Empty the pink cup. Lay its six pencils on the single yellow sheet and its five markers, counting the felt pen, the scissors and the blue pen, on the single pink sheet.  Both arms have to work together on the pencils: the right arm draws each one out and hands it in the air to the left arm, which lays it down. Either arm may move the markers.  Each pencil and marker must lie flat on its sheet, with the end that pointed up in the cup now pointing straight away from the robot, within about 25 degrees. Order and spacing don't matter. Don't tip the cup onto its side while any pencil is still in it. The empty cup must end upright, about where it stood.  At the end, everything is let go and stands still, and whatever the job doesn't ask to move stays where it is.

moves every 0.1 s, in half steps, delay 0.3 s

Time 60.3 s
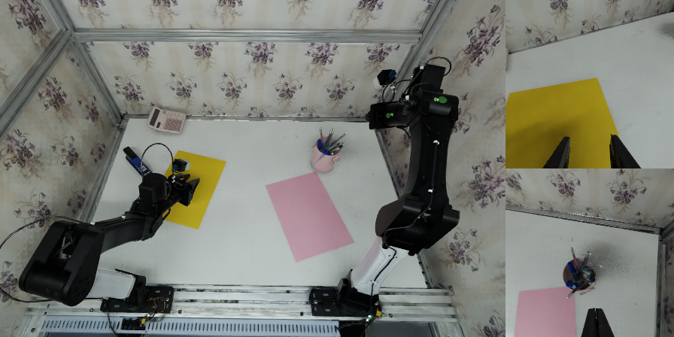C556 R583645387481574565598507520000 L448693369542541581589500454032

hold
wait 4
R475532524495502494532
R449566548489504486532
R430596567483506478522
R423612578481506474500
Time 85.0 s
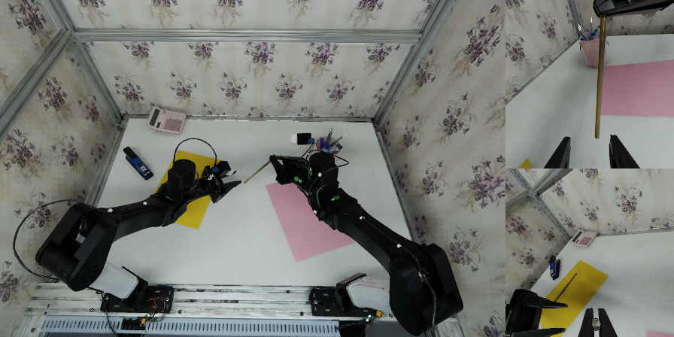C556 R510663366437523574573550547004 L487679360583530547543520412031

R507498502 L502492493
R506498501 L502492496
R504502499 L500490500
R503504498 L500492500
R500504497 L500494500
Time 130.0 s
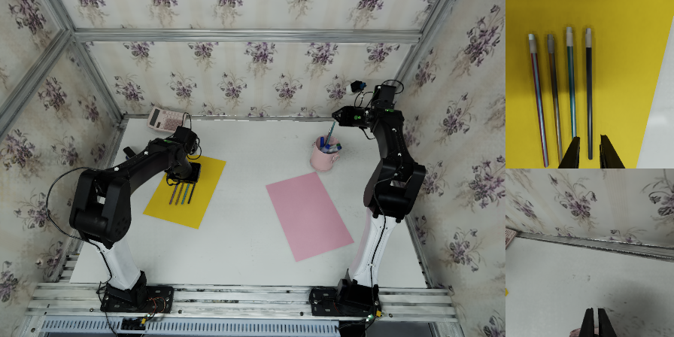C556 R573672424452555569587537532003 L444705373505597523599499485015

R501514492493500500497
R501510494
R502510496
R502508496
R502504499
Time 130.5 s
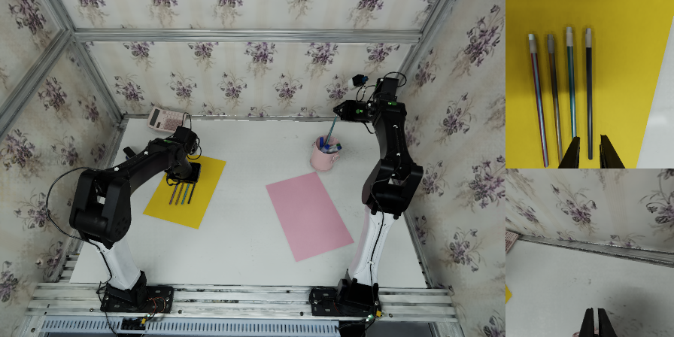C556 R574670426452556568587538531003 L444705373505597523599499485015

R502504499
R502504499
hold
hold
hold
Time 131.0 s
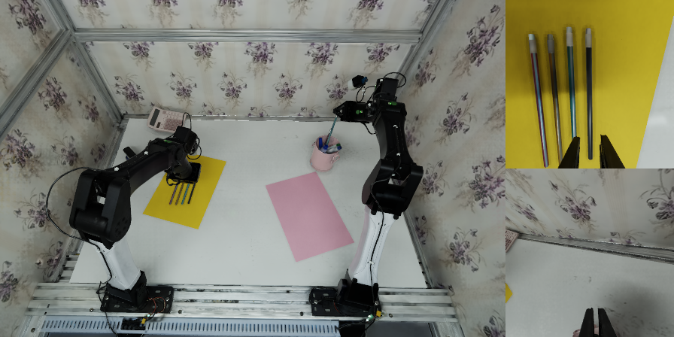C556 R574670425452557567587538530003 L444705373505597523599499485015

R505468506509500498497
R508434514518500497497
R512396513528500497497
R514368512536500498497
R512360496537500502497
R515348484538500507497
R513324470539500508497
R507302460543500510497
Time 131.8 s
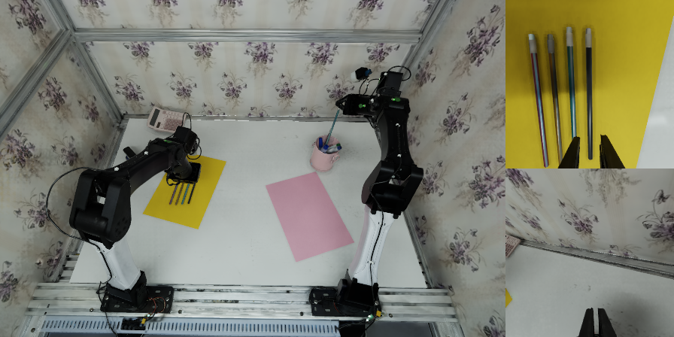C556 R574663427453553571588534533003 L444705373505597523599499485015

R494310452543500510497 L522486493514516492516
R482328449541500512497 L545474486528530487516
R469376446534500515497 L562456483543542480510
R464416452528500514497 L583424498558550474500
R456446455524500515497 L591408512567552470500
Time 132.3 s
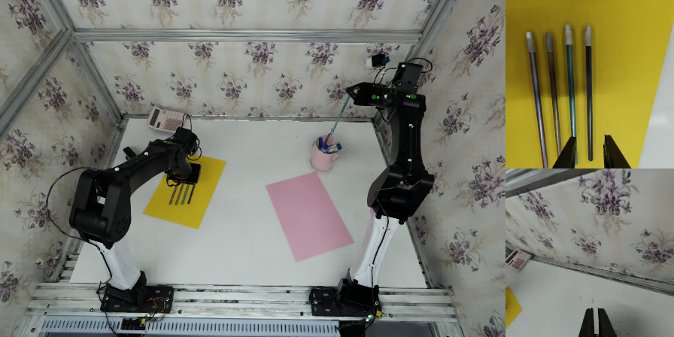C556 R578644424453539579587534536003 L444707371505597523599499483026

R449452458524498515497 L592410516569554468500
R444448455526498515497 L591416512567554470500
R445440454528500514497 L592416509567554470500
R434440442531502514497 L593410508567556470500
R422444436534502515497 L595402506568556467500
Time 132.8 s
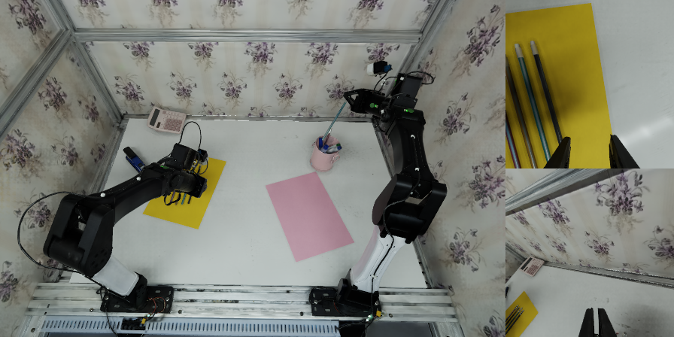C556 R572644415451533581584541535003 L455702364526587541590494456031

R404454422535504514497 L596398505569556466500
R396456418538506514497 L597396500572558466500
R394458415539508516497 L596394495572558466500
R398458417540510517497 L596390491574558465500
R402458419540512517497 L594386489574558465500
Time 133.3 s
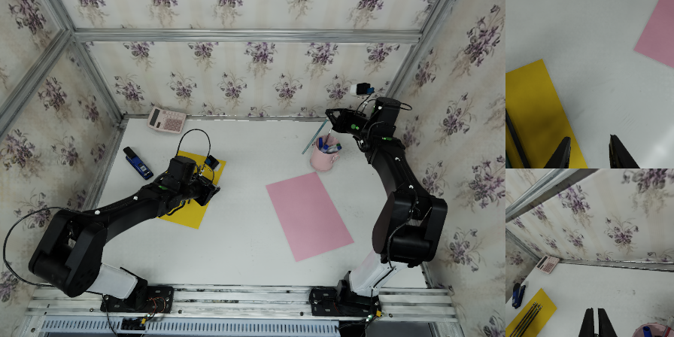C556 R556651401447526581580547537003 L468696361552568551571498430031

R404460419540514520497 L594390485572558463500
R407460420540514520497 L570412490557544472500
R410462420540516523497 L546432491540528480500
R414462422539518526497 L525444494529516486500
R416462421539520528497 L516452495522512489500
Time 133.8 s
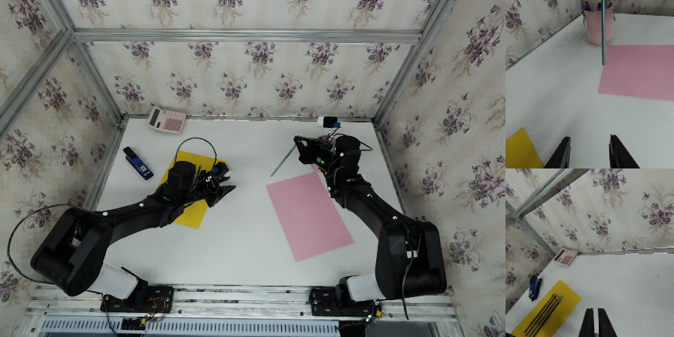C556 R530661382444517581576549542003 L483686359577541548547513413031

R454444452535520526497 L514462495518508491500
R494432485530520523497 L512466496515508494500
R526430511523520520497 L509472498514506495500
R526442511518514517497 L506478498509504496500
R518452507514510515497 L503484500505502496500
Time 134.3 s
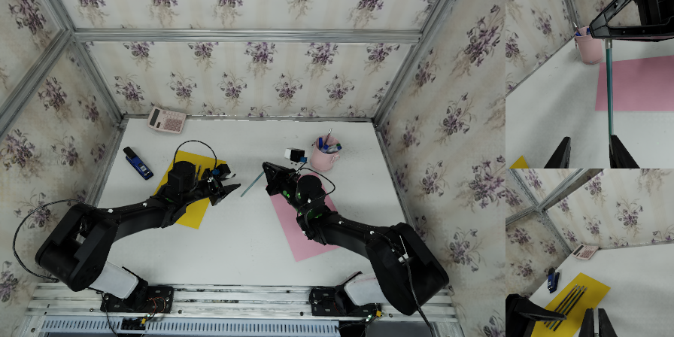C556 R508667365444505582574547548003 L487681359583532546541520411031

R512458503511506512497 L502490499
R508464501510504510497 L500494500
R504472499508502507497 L500494500
R503478498506500505497 L500496500
R502484499 L498496501
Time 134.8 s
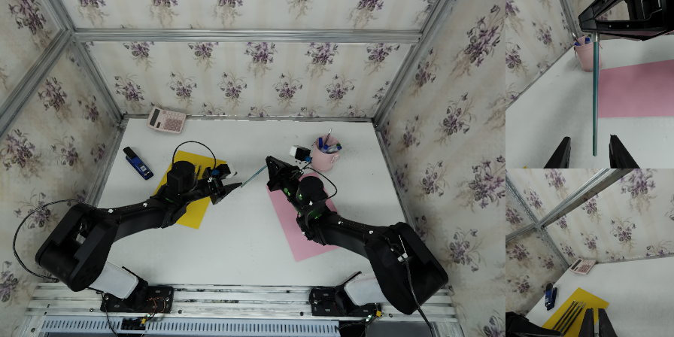C556 R511662367450497586575548545003 L488679358585528545540523411031

R500488497
R499496498
hold
hold
hold
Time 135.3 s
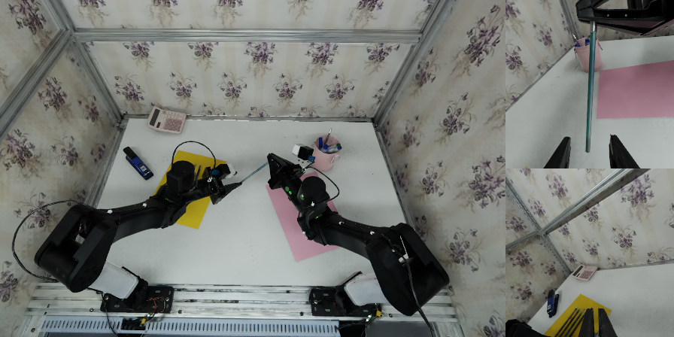C556 R512659367451493587574549546003 L488678358585528545540523411031

L512504506505500504500
L521508512513502508500
L538512521510502507500
L548516534509500506500
L551522542505498504500
L548522541505496504500
L536516535506494501500
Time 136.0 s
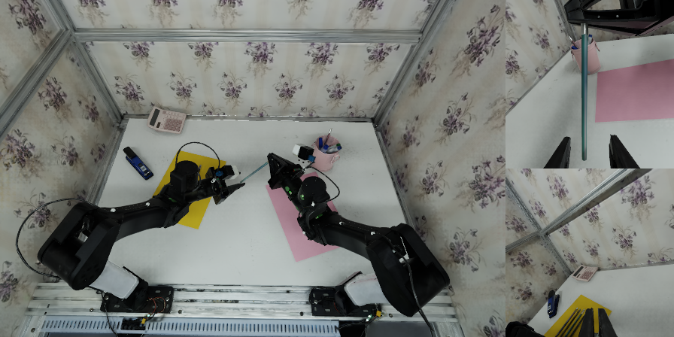C556 R512659367451492587574549546003 L491679358586528543537526411031

L527510530506494501500
L512506523506494501500
L507506520
L505506516
L505508514
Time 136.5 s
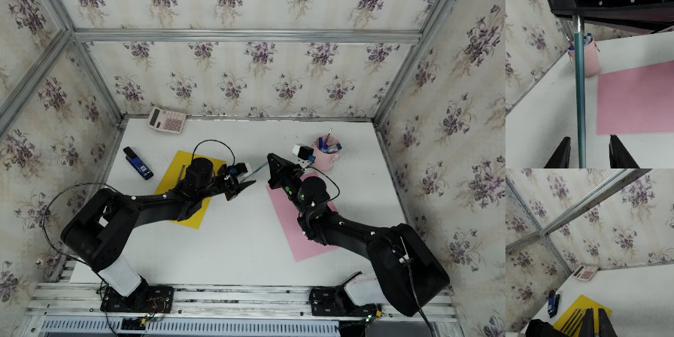C556 R512659367450492586574549547003 L499682362585529543536527411031

L505510514
L505510514
L503508510
L502504506
hold
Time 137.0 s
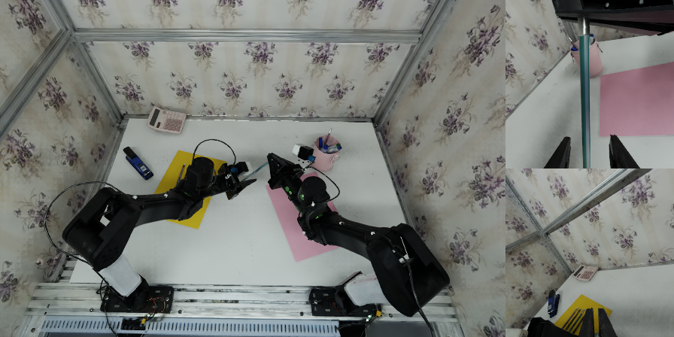C556 R512659367450492586574549547003 L499681364585528545537528412031

hold
L500500500500502500468
L500502500500502500468
L500502500498500501486
hold
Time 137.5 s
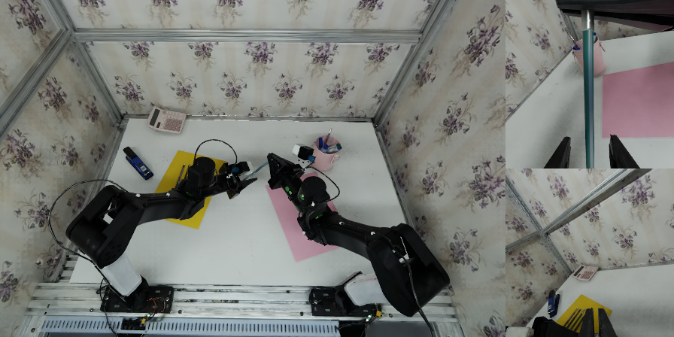C556 R512659367450492586574549547003 L500682365584528546538529412023

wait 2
R500500500499500498522
R500500500499500498522
R500500497499500498517
R502498493 L499504498
R517490470 L499504498
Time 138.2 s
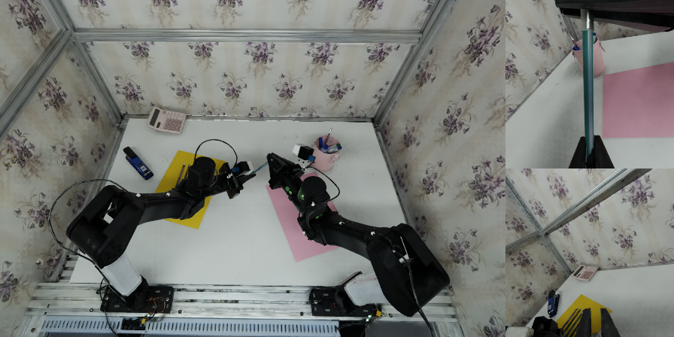C556 R512659367450493587574549546015 L500682365584528546538530412004

R531482444
R566496481486500491506 L466514505480482507497
R591518532470500480507 L434526512462462513497
R607548580452498469500 L408534517447446520497
R596566588442490463500 L392530519440436523497
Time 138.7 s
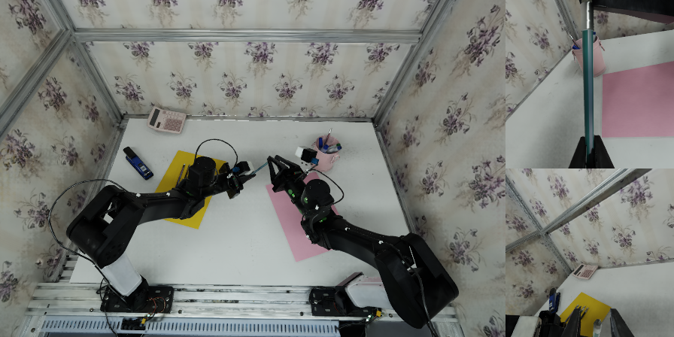C556 R514657363450493586574549546025 L500683365584529546538529412004

R582574579437482462500 L383538520435430524497
R580584573434480462500 L379546518431428524497
R580586567434480462500 L376554511428426527497
R585584564435480464500 L374556505428426527497
R580580557440482467500 L374556502429426528497
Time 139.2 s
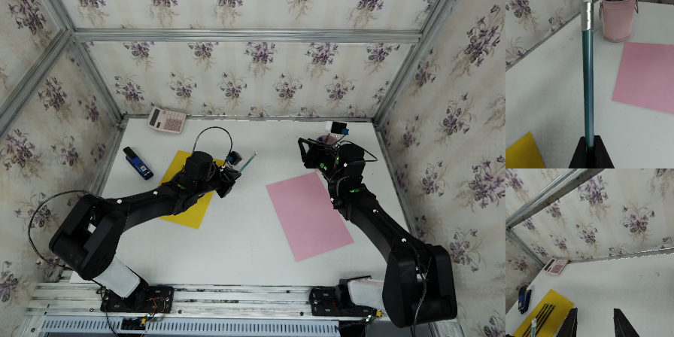C556 R540658381457520588583546530030 L486688369563554556561510421004

R576580548444484472500 L372568496424426529497
R570578540449484476500 L374580489423428530497
R566574538453486478500 L376580481423430530497
R565570536457488480500 L396580475436442525497
R565568536460488480500 L416578471448454521497
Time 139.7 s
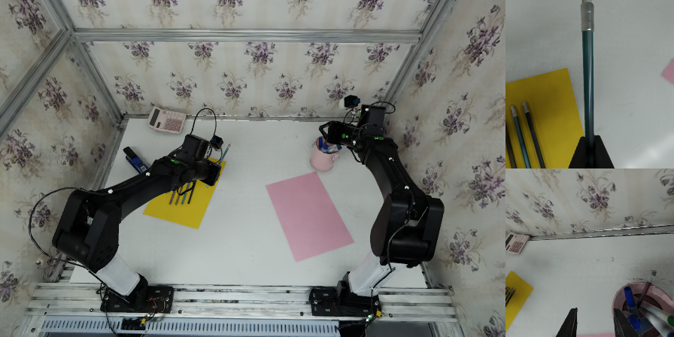C556 R559665399461552576590538520030 L468692374534579552586497448004

R542556513469490486500 L443584468464470515497
R521544492476492491500 L467586472477482510497
R501534472481494494500 L478568481489488506497
R496520481489496496500 L482556483494490505497
R496514491493496498500 L486542491495492504497
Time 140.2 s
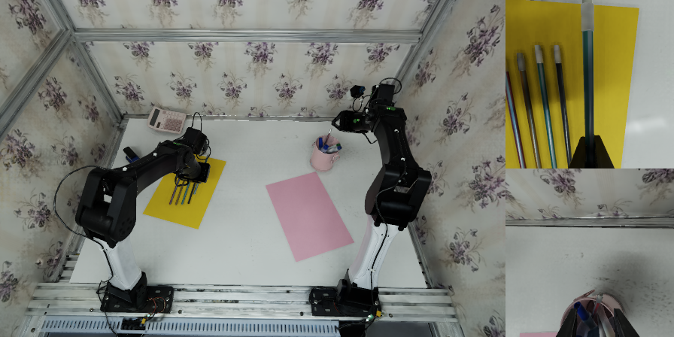C556 R574673413466570563594531517030 L452705375509596527598497479004

R495512494496496498500 L488532494497494502497
R494510495 L488528491495494504497
R496508498 L486526488495494504497
R496506501 L485524486494494505497
R496506501 L485522484494494505497
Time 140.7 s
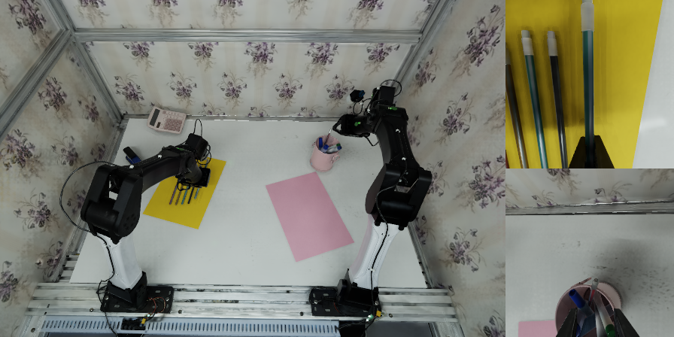C556 R575677409466574558594531515030 L451713374507597525598497482004

R496506501 L485522484494494505497
R498504501 L485522484494494505497
R500504500 L486520485494496505497
R500504500 L491512492495496504497
L494506495
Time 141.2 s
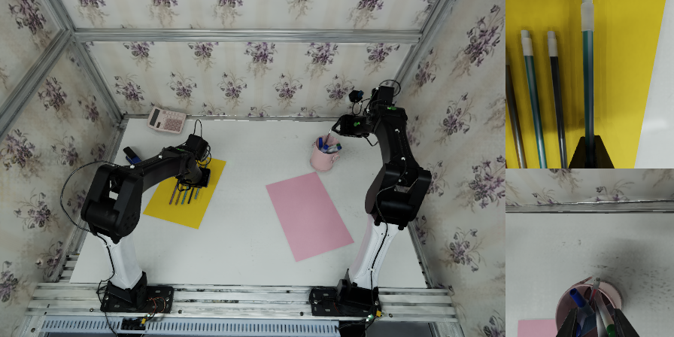C556 R574677409466575557594530516030 L451713374507596526598497482004

L496500498
L498500497
hold
hold
hold
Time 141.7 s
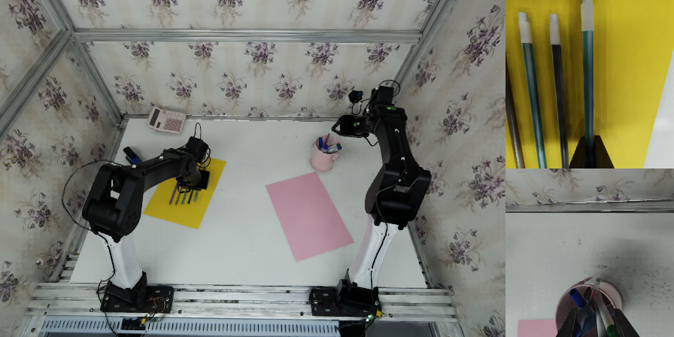C556 R574677409466575557594530517030 L450716372505597524599499485004

hold
hold
hold
hold
hold
R499510516496510508500 L500498500502500499514
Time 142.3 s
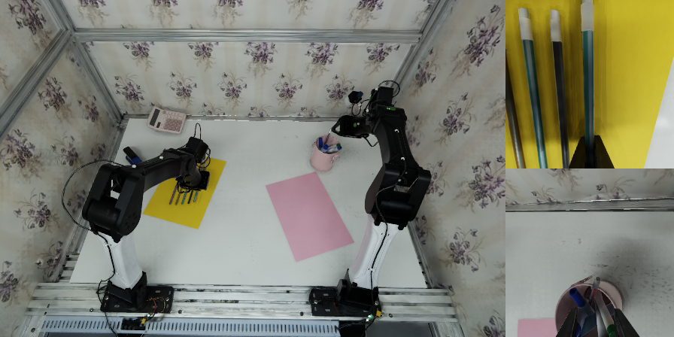C556 R574678409466575556594530516030 L449716372504597523599499485004

R496524528491518514500 L500498500502500499513
R490536537491518514500 L501496502502500499510
R484534542494512509500 L502492503
R484518535501506504500 L501476504
R488502534506504501500 L501460504
R495490526507504500500 L502432506
R500488523507502500500 L504406509
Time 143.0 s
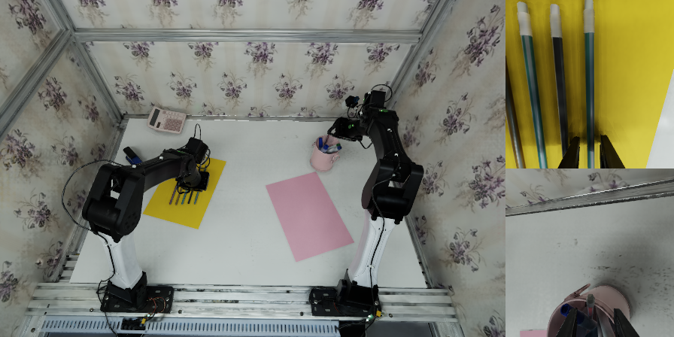C556 R572686412465577553593537508030 L449716371504597522599499485016

R503486518507502500500 L507412512508502497500
R504486515507502500500 L505434506508502497500
R502486513 L503460500
R503486510 L502476499
R500488507 L504476505
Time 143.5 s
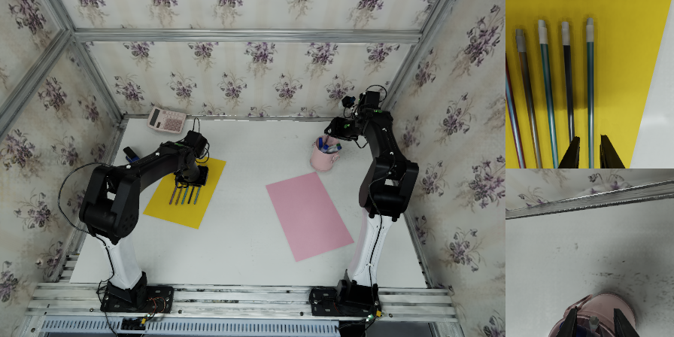C556 R571688415465577554593537507030 L449709372504598522599500485016

R500490507 L505474506
R502490506 L506474508505502496500
R501490504 L504476509505502496500
R501490504 L505482506
R500492503 L502494503
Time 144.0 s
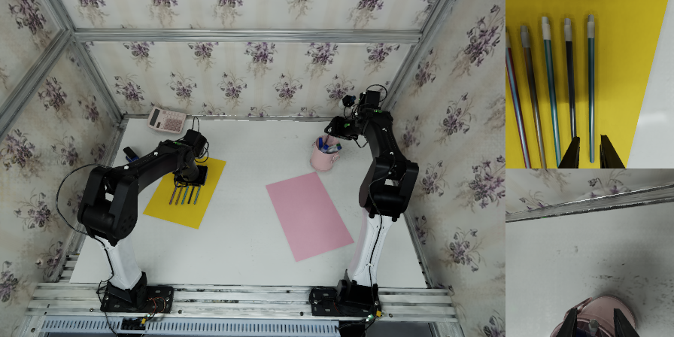C556 R571688416465576555593537507030 L448708371503598520599500485016

R500496503
L502504499
L502504499
hold
hold
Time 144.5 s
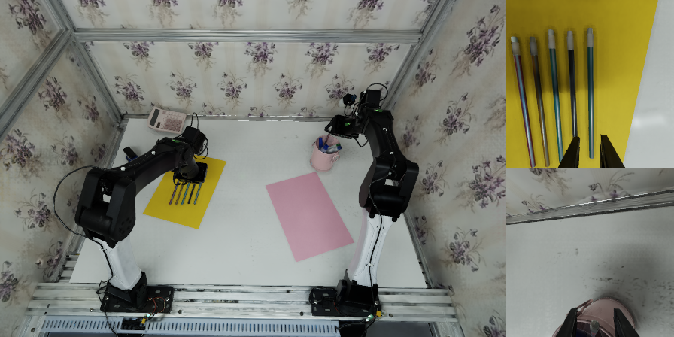C556 R571686417466575556593537507030 L449704372504597523599499485016

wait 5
R500502500499500498469
R499500498499500498469
R499502498497500500487
R499502496
R500502497
R501504494
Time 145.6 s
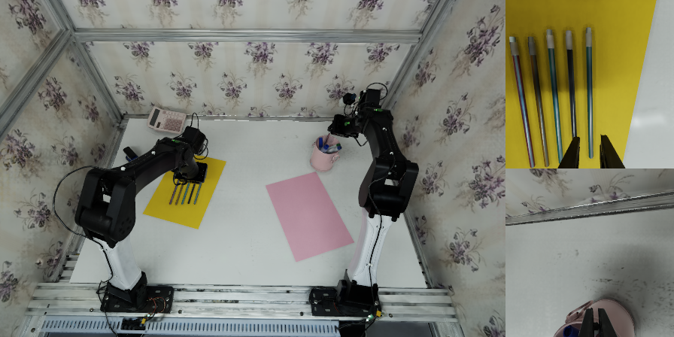C556 R571686417466575557593536507004 L449704372505597523599499484016

R501504494
R499504496
R500502497
R500502497
hold
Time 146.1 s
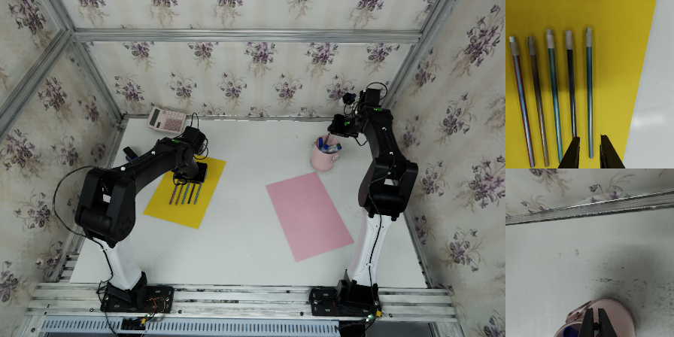C556 R571686417466575556593536507004 L449704372505597523599499484016

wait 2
R505488504
R509472508
R514456515504500499497
R518444517507500500497
R519432516513498498497
R523420518520498497497
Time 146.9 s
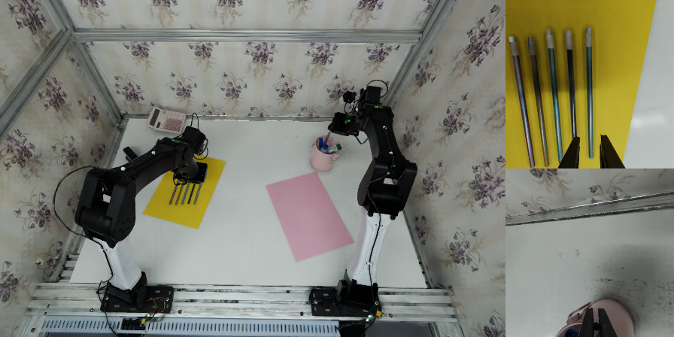C556 R571684418466576556593537507004 L449704372505597523599499484016

R528408511528498497497
R526394508534496495497
R526374498539494498497 L518490494515514494516
R525340494548490501497 L538476487530528487516
R512324479553488508497 L554462479541540482510
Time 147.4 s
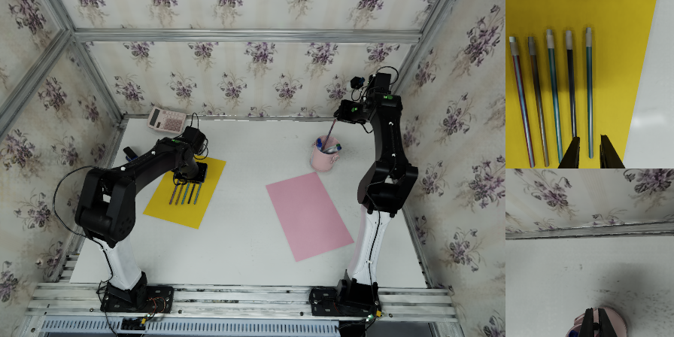C556 R575672422468571562593535509004 L449704372505597523599499484016

R498324467555486514497 L570434487554548475500
R471364454548486514497 L580418500561552472500
R454404452541488514497 L581422502563554470500
R439438456535488514497 L579428498561554472500
R434446459534490512497 L581428494561554472500
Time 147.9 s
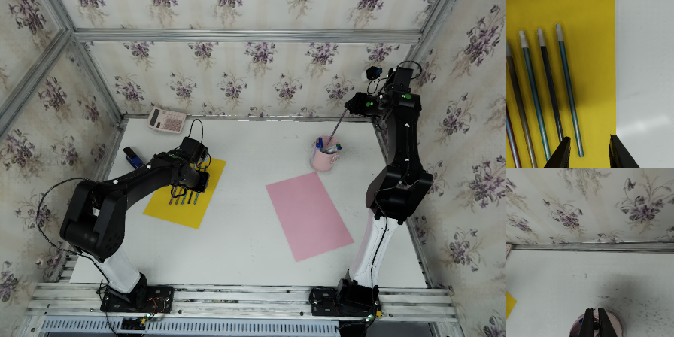C556 R579656418463559572591537516004 L454703367516592534595496468031

R429444458536490511497 L582424493563556470500
R429438456538492511497 L585416494564556469500
R409446438541492512497 L584412492564556469500
R389456426541492512497 L584410489566556468500
R372464416540492513497 L584408485566558468500
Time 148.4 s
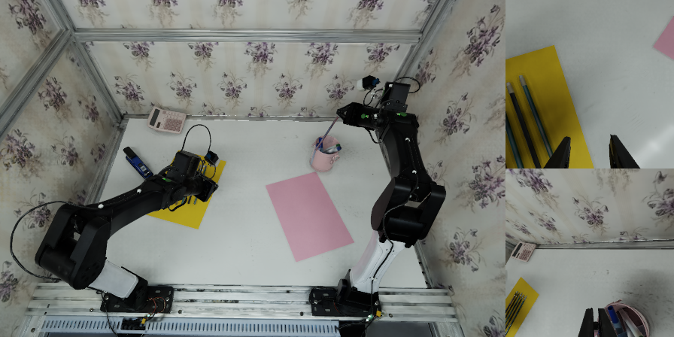C556 R568655407455550574586545523004 L466697364542575550579496439032

R373460420542496513497 L583408480568558467500
R381462424542500513497 L583404478568558467500
R388466424541504514497 L582406473568558467500
R389468426540504517497 L563426478551544474500
R391470424540506517497 L540448480535530484500
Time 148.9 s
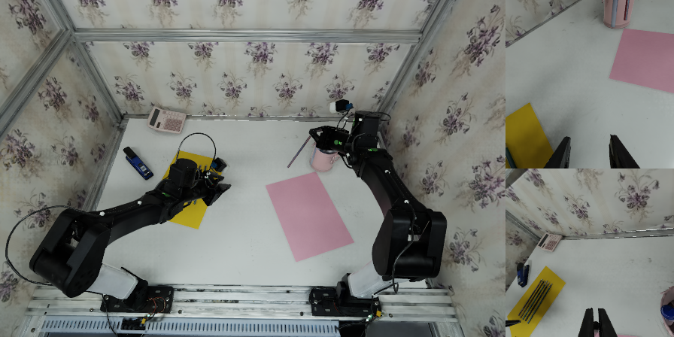C556 R543661389445539574580549534004 L478689361568551552557507418032

R394470425540508520497 L521462484522516489500
R396468425538508521497 L513474488515512494500
R440454457534512519497 L510482487511508494500
R484440489530516517497 L508486487509508496500
R518432511528518517497 L507488490508506497500
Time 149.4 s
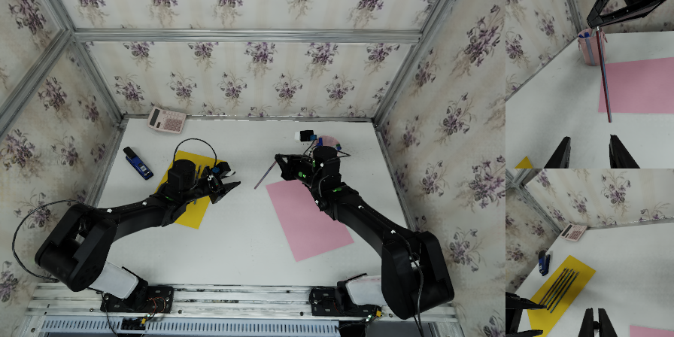C556 R518668372439531573576550542004 L486681360582532547543520412032

R523442510522514513497 L504490495505502496500
R518452504518508511497 L503490498
R516456501517506510497 L499494498
R512462499516504508497 L497496500
R504472499512502506497 L498496501
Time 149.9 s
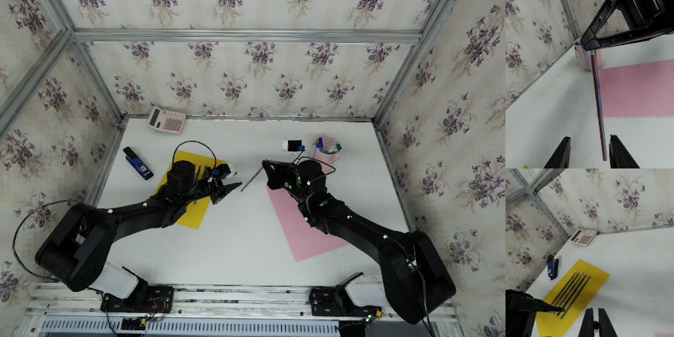C556 R508667366439522576574550545004 L488679359585528545540523411032

R502486499507500502497 L498496501
R500498500 L498496501
L498496501
R500504500
R500504500
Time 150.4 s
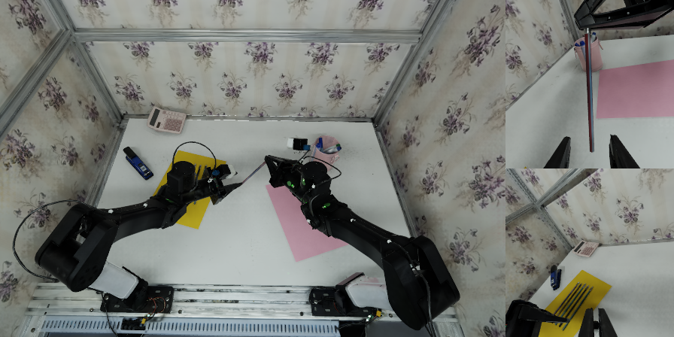C556 R510661366440513579573549547004 L488679358585528545540523411032

R499504498
R499504498
R499504498
R499504498
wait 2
L512506503
L523510508
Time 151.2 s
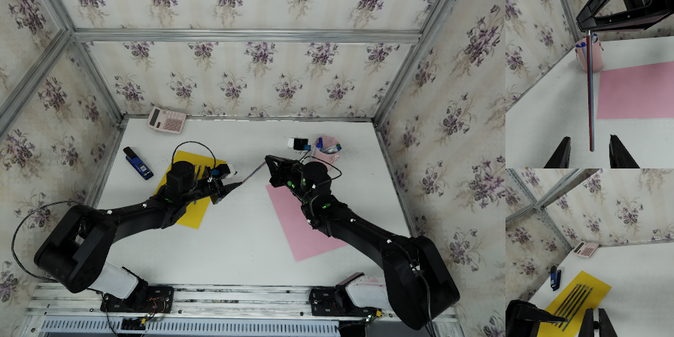C556 R510661366441513579573549547004 L488678358585527546540523411032

L539514516
L550518530
L553514540
L552506543
L542500536
L532498529
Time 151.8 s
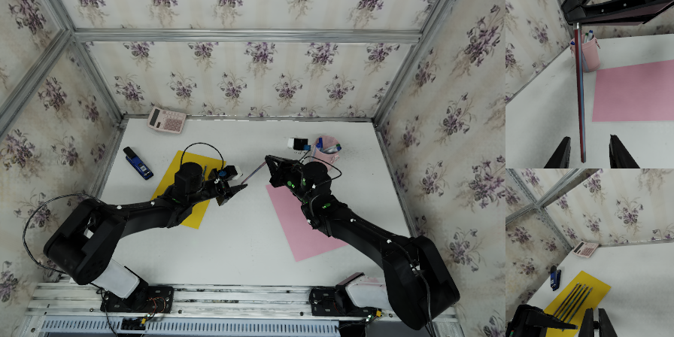C556 R510661366441513579574549547004 L493682359585530544539522411032

L518498521
L512496516
L511496514
L510498513
L510498513
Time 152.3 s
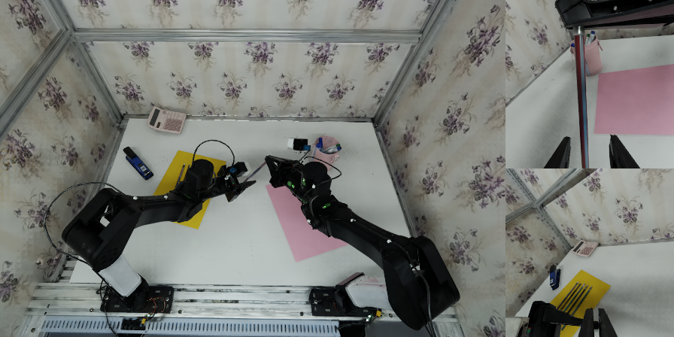C556 R510662366441514579574549547004 L499683363584529545540522411032

L510500513
L507500510
L505500506
hold
hold
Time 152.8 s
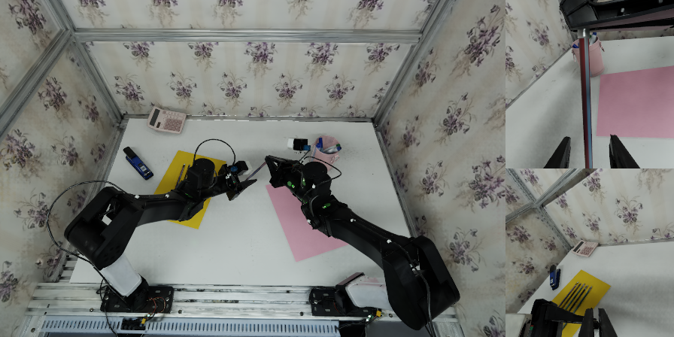C556 R510662366441514579574549547004 L499682364584528546540523411032

L500500500500502500468
L499500498498502501468
L499500498498502501486
hold
hold
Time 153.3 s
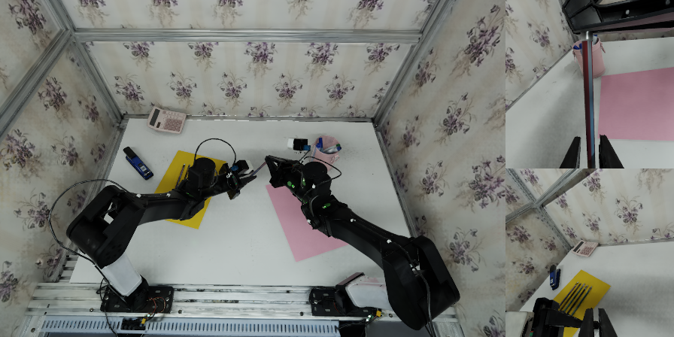C556 R510662366441514579574549547004 L500682364585528546541523411009

hold
R498500501500500500522
R498500501500500500522
R502500499500500500516 L502502496
R504500495
R521488472
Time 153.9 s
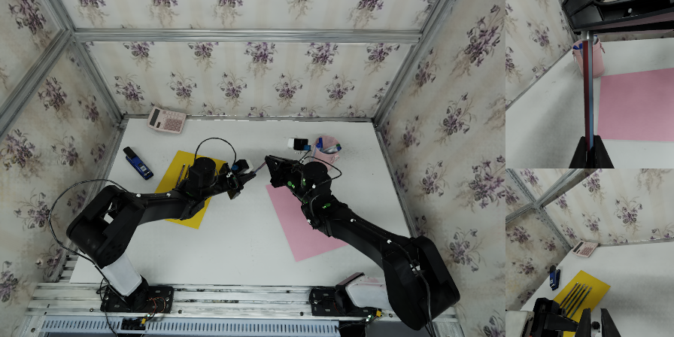C556 R510662366441513580574549546016 L500682364585528545540523411004

R536476451
R569488486476508491507 L469512506483480508497
R595512536451518482507 L441524512465462516497
R609550576424524472505 L414534515448444524497
R610572580412522469500 L400536517440434527497
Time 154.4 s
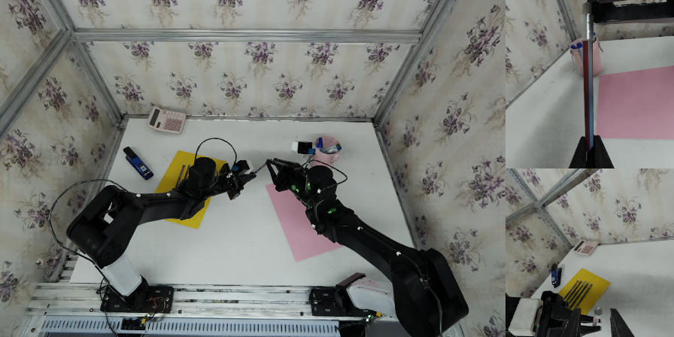C556 R514659362441513580574549546025 L500683364585529545539522411004

R608592567403520468500 L391544522436430528497
R609600556400518470500 L384556519431426532497
R604596545406516471500 L380566510428426534497
R600592537412516473500 L378566504428426534497
R596586528420514477500 L377566500428426534497
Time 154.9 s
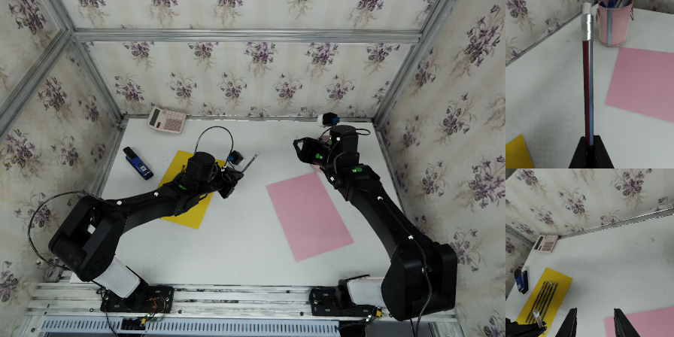C556 R537660380461550577586549512031 L488687367565553554561506421004

R595582526428514477500 L376576495426426535497
R595578524433514478500 L379586488425428536497
R594574525437514480500 L381586482428432537497
R564558502451508484500 L399584476438444531497
R534544479464504489500 L416584471450454527497
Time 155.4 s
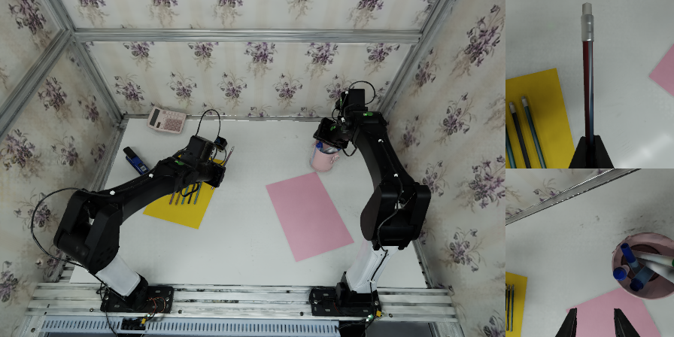C556 R557672395477583551592536482031 L470692372532581548588493453004

R512530459474500495500 L442590469466468521497
R501516472485500496500 L461590474479480516497
R500510483490500497500 L472574483488486511497
R500508487492500496500 L476562485492490509497
R500508490493500498500 L480548493496492508497
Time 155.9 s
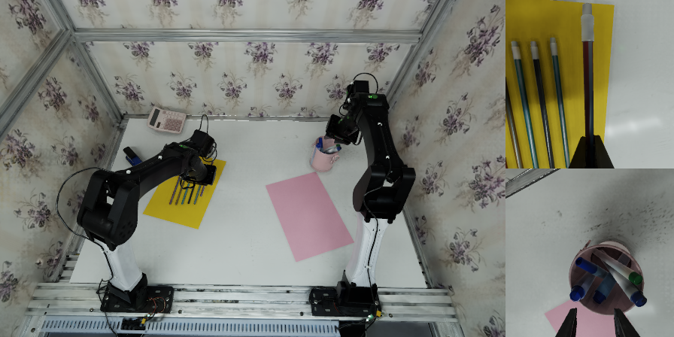C556 R567679398485593534592525471031 L457706372510596527598495479004

R499506496 L481540494496492508497
L480534490496492508497
R498502504 L479530488494492509497
R499502506 L478528487494492509497
R499502506 L478526487494494509497
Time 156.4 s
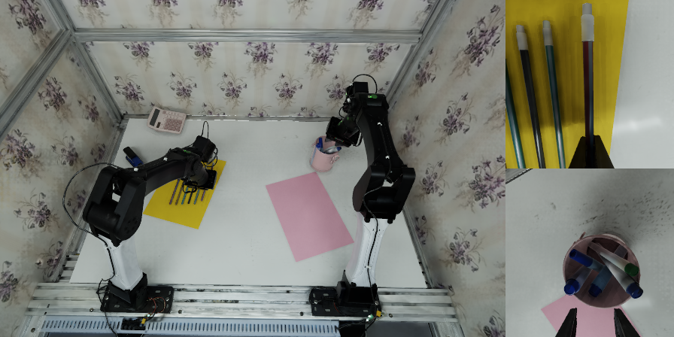C556 R567680396487594530593523470031 L457712371509596525598496481004

R500504503 L478526487494494509497
R500506503 L480524487493494508497
R500504500 L486516491496496505497
L492508496
L496500498
